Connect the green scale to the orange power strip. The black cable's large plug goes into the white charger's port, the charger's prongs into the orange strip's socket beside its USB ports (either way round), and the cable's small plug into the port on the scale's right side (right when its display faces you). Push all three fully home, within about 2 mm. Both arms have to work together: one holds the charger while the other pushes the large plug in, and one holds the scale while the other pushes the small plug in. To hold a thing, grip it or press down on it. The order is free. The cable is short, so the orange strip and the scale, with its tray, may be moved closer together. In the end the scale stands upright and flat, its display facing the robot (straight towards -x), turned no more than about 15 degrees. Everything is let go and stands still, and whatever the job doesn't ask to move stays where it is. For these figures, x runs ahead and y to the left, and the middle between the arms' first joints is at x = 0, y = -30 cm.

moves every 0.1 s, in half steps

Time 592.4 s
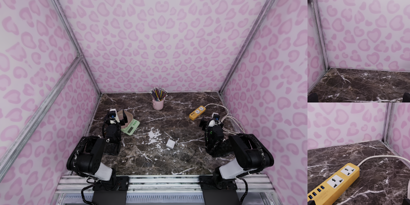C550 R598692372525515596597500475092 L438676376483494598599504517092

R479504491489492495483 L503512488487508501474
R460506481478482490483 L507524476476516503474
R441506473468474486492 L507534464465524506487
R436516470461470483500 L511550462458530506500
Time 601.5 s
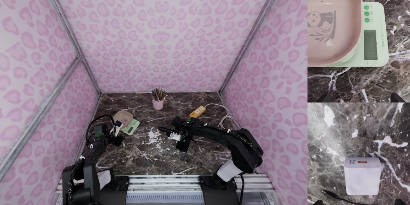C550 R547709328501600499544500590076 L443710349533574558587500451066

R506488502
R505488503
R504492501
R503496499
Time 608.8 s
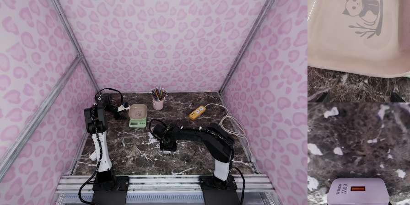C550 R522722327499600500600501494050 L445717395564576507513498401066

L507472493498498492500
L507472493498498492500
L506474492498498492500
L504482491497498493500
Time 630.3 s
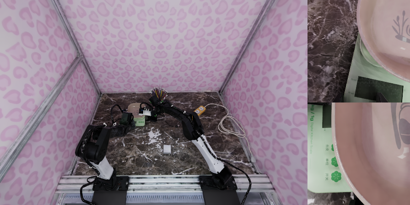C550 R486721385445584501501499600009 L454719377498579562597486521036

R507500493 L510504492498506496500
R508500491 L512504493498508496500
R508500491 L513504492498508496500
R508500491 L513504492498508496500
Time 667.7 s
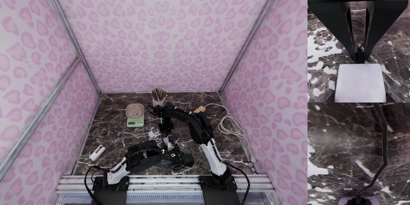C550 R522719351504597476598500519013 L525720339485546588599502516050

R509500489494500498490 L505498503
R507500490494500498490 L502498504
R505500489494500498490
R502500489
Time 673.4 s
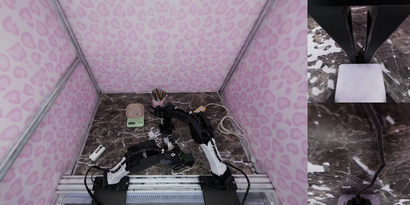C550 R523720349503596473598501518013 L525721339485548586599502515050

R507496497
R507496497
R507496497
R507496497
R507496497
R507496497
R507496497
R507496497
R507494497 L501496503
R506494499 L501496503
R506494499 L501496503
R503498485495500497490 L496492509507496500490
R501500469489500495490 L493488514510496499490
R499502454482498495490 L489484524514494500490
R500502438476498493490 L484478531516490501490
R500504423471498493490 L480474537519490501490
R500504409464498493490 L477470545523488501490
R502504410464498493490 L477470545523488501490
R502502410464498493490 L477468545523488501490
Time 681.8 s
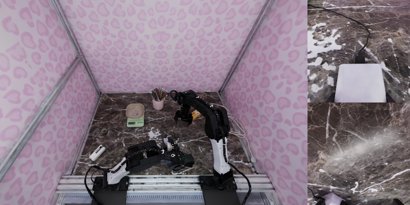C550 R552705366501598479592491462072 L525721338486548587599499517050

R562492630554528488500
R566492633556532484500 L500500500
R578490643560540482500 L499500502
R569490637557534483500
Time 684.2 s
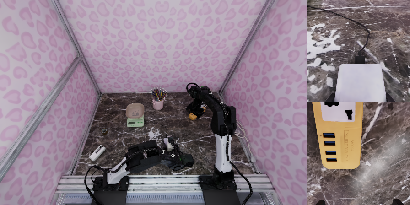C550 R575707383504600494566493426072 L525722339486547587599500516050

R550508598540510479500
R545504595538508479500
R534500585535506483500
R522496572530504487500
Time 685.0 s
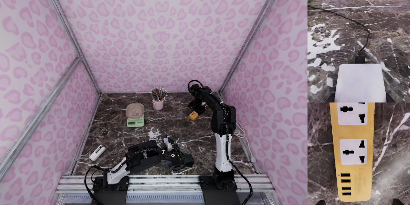C550 R581708394514599508563498422072 L525722339486547587599500516050

R497498515508500503500
R497498508
hold
R498500496
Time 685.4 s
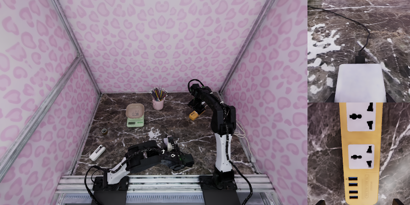C550 R581708396514598511562500422072 L525722339486547587599500516050

R499500494
R497500493
R497500493
R497500493
R498498496
R499498497
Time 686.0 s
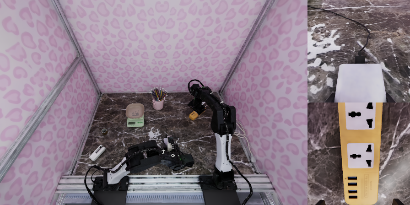C550 R581708396513599511562500422072 L525722339486547587599500516050

R499496497
R501496498
R518516509 L500500500500500500515
R534532520499500497500 L500500500500500500515
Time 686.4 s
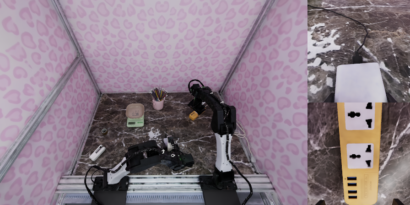C550 R582708396513599511562501421072 L525722339486548587599500516058

R532534521 L500500500500500500512
R528550523 L499498504487500498500
R518556524 L499498504473500497500
R512550522 L499496504473500497500
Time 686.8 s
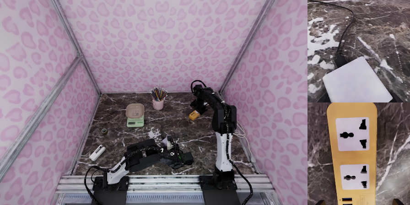C550 R586713398513599511561501421072 L524723339486555583599500517064

R509552518 L502492501471502497500
R507550514 L507496497471504497500
R505552511 L507496497471504497500
R504548508 L506496499475502498500
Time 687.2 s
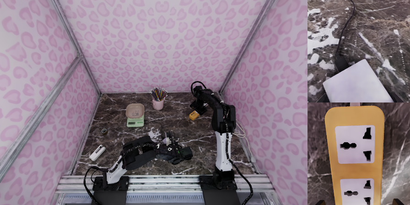C550 R587717400513599511561501421072 L524723340488566574599499517064

R503538507 L506496499469502496500
R503530507 L507496497460504495500
R503526507 L506494499452504492500
R502526504 L507492497450504493500
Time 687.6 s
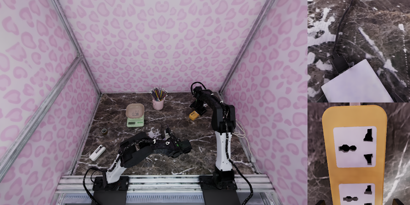C550 R587718400513599511561501421072 L524723341490579560598499518064

R502526504 L506494494447504493500
R503524502 L505498489445506492500
R502522501 L502500487444506494500
R502510501 L501502484444506494500
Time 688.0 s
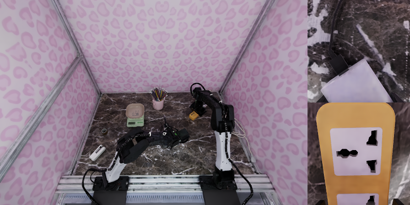C550 R587721400513599510562500422072 L524722342495592538598498519064

L501502484441508495500
L502508482441508495500
L499518480439508498500
L495524475438508500500
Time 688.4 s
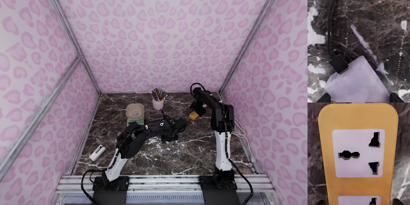C550 R587721400513599511562500422072 L526719344502599513598496519064

L494524472438508500500
L493522471437508497500
L493522471452508499500
L493522471467506502500
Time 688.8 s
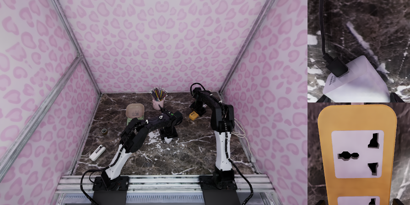C550 R588721400514598511562500422072 L526719344506599490598496518064

L493522471481506507500
L492520476487504508500
L495520482490504508500
L494518487491504506500
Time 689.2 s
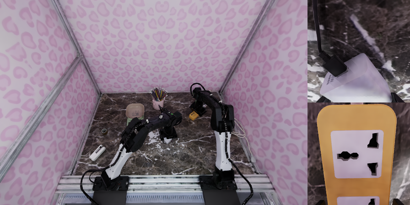C550 R588721400514599510562500422072 L525720343505599485598498517064

L495516489494502506500
L497508493
L501502496
hold
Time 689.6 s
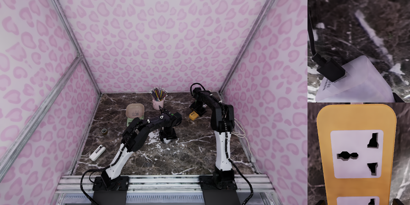C550 R588721400514599510562500422072 L524722342503599483599500517064

hold
L501500503500484500511
L499500509500468500511
L496500514500454500506
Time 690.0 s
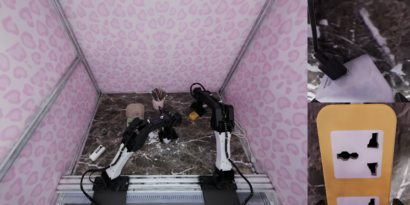C550 R588721400514599510562500422072 L524722341503598483597501523075

L493500517499444497500
L494498520499440497500
L495492526502436497500
L499482531504436493500
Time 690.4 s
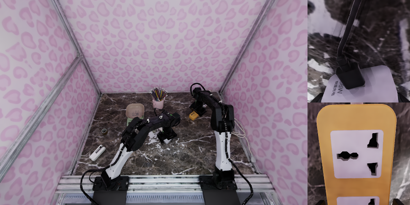C550 R588721400514599510562500422072 L523724342506598481589504546075

L493482532506436494500
L494484530506452494500
L497484527508466496500
L498482521508480496500
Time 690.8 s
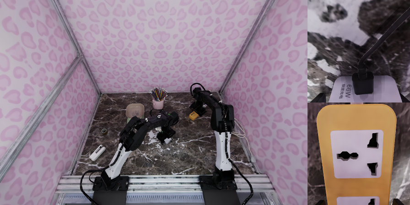C550 R588721400514599510562500422072 L523724343510598482578504563075

L499482516508488496500
L497482515508490496500
L497484515508492496500
L497482515508494496500
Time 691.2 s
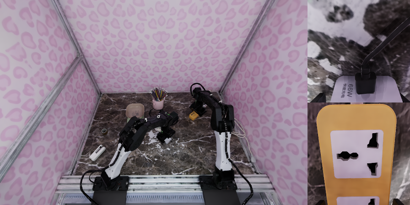C550 R588721400514599510562500422072 L523723344511598484575502566075

L500484514507496497500
L500490507
hold
hold
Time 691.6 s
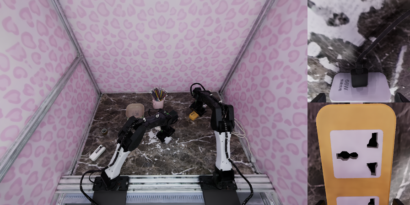C550 R588721400514599510562500422072 L523721346512598487574500567075

hold
hold
R501500503500500500464 L499502497500502500463
R501500503500500500464 L499502497500502500463
R499500502500500500481 L499502497500502500481
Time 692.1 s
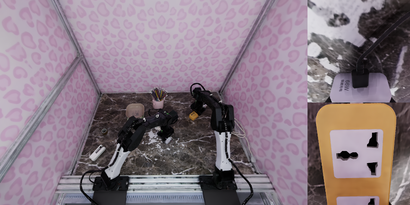C550 R588721400514599510562499422049 L523722346512598487574500567049

R501500503503500499488 L501502498500502500490
R501498503503500499488 L501502498500502500490
R501500503500500500488 L500502500500502500490
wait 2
L494472501513510502490
L491444503527518503490
L483434511538524504490
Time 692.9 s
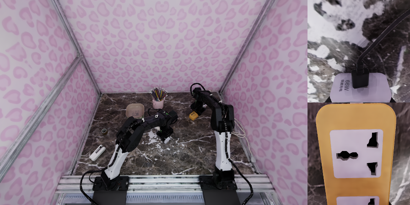C550 R588721400514599510562499422049 L521719346510599492577497564050

L486434517547528502490
R493478500 L485456519548528503490
R488460499 L486474524550528504490
R463462490503496499490 L490484529548526503490
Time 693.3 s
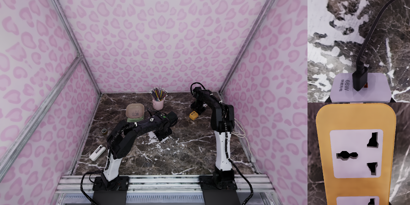C550 R588719400514599509562499422049 L516712345508599511585487551050

R436470481503490499490 L497480534548526501490
R424478473503488499490 L503476535542522499490
R415472472504488501490 L506474535543520497490
R418466475508490503490 L504474534542520499490
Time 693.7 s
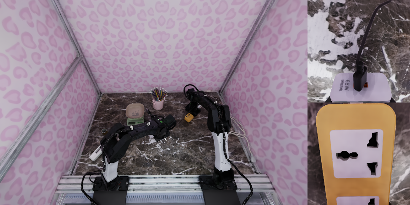C550 R576720395514599507569496427049 L513711347508596527591482538050

R425466479511492502490 L503476531540520498490
R421468478511492502490 L504472534542520499490
R415472480511492502490 L506470535543522497490
R417474481511492502490 L507470533543520497490
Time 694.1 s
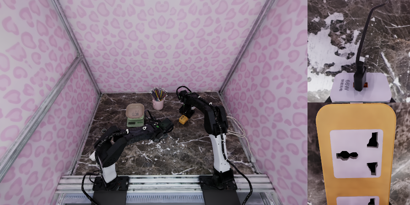C550 R562719391513599508574496433049 L510710348510591540594479525050

R418474479509492501490 L506468535544520496490
R419472477509492501490 L507466536544520496490
R422472480508494503490 L509464537544520496490
R421472478508494503490 L512462537545520494490
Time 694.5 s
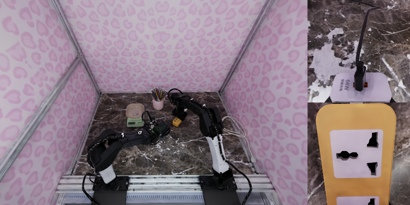C550 R549720386512599509578497438049 L507710350513584552597477512050

R419472477508492503490 L512460537545522494490
R420474480508492503490 L512460537545520494490
R417478481508492503490 L512456539545520494490
R423484482506492502490 L512454539545518494490
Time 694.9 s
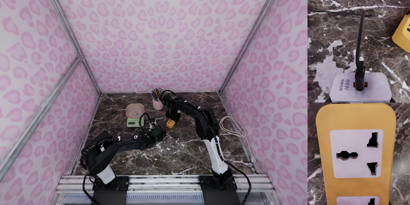C550 R536717382510599513582499443049 L505709351519576562598478497050

R432492483504494501490 L513454538542516492490
R448502485 L514454536537514491490
R461514486499498497490 L513452538540514491490
R471516490 L508452539540514491490
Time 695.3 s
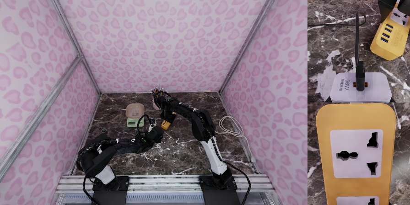C550 R527717379509599513584500446049 L504708352524568569597481485050

R476516493501498498490 L506452538540512491490
R477512494 L509450537537510488490
R484512499 L513446535537510488490
R486516503 L511446534537512488490
